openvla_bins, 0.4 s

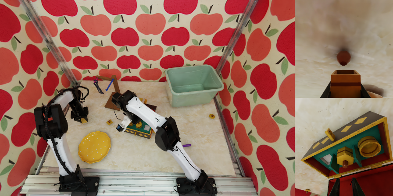R -64 135 852, 19 49 85, -68 -56 47, 21. L -424 153 951, 6 74 67, 94 -26 21, 33. Camera 885, -1 -61 -79

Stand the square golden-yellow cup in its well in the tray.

128 128 128 128 128 128 57 128 129 124 125 128 128 0
